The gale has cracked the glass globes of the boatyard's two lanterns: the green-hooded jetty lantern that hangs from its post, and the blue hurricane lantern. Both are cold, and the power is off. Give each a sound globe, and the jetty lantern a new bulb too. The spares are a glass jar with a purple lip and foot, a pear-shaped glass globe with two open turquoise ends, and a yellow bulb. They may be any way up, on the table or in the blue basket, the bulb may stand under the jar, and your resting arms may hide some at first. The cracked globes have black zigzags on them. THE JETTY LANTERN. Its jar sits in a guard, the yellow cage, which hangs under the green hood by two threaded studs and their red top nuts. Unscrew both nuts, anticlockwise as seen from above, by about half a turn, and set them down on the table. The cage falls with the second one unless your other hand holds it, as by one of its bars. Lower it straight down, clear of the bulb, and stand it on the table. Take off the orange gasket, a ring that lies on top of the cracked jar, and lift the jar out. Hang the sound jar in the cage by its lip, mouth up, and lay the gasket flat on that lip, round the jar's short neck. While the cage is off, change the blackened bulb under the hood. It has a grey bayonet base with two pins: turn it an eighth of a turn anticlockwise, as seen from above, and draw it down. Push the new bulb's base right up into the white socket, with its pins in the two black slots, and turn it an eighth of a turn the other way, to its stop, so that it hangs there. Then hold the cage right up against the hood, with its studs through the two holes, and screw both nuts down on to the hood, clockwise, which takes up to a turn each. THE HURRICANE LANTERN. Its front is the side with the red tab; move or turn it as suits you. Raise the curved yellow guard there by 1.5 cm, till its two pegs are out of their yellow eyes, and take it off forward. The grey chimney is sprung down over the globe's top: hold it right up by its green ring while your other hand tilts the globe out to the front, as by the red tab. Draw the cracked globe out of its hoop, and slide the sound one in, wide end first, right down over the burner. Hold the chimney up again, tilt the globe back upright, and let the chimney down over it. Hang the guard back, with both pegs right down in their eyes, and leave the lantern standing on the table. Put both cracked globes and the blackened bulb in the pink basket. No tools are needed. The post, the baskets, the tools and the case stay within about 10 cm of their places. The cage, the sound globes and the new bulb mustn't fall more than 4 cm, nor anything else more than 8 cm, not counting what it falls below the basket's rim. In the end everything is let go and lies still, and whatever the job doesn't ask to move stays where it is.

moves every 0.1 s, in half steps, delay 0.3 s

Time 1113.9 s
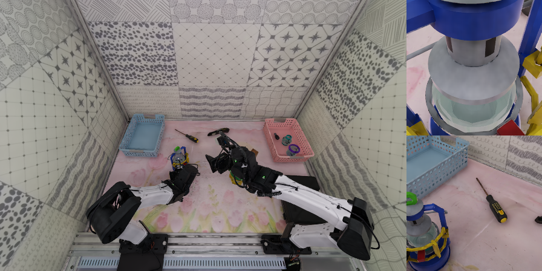C550 R521650359444539574580502560085 L476700366480550584598504521004

L495520495
L495524495497498503500
L497522495
L497522495
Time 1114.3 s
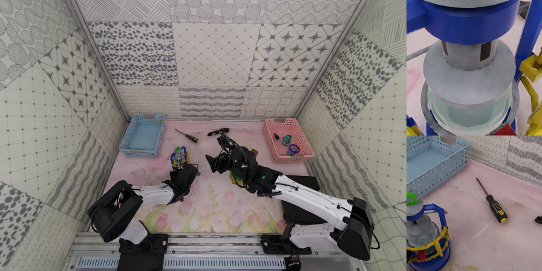C550 R521650359444539574580502560085 L476701367480549585598503522004

L497522495494500500500
L497522495494502500500
L496522493494502500500
L496522493494500500500
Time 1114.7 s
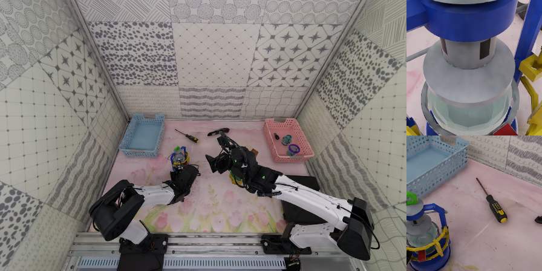C550 R521650359444539574580502560085 L476701367479548585597503522004

L496522493494500500500
L496522493494500501500
L496522493494500501500
L497522495492500500500
L496522493492500500500
